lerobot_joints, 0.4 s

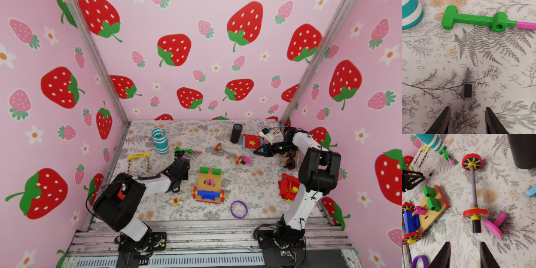R joints -14 113 86 -63 -54 -47, 390 -263 132, 21 79 -57, 60 -56 -57, 34. L joints -33 90 37 3 -21 -25, 335 163 40, 69 -1 -73, 0 -100 2, 38. Camera -132 66 863, 67 -2 -74, -2 -100 1
{"right_j1.pos": -13.8, "right_j2.pos": 113.2, "right_j3.pos": 86.1, "right_j4.pos": -63.5, "right_j5.pos": -54.4, "right_j6.pos": -47.0, "right_grip.pos": 35, "left_j1.pos": -33.0, "left_j2.pos": 90.3, "left_j3.pos": 37.2, "left_j4.pos": 2.6, "left_j5.pos": -21.0, "left_j6.pos": -25.0, "left_grip.pos": 40}

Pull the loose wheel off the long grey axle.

{"right_j1.pos": -2.6, "right_j2.pos": 117.2, "right_j3.pos": 95.1, "right_j4.pos": -60.5, "right_j5.pos": -41.6, "right_j6.pos": -40.8, "right_grip.pos": 34, "left_j1.pos": -33.0, "left_j2.pos": 90.3, "left_j3.pos": 37.2, "left_j4.pos": 2.6, "left_j5.pos": -21.0, "left_j6.pos": -25.0, "left_grip.pos": 40}
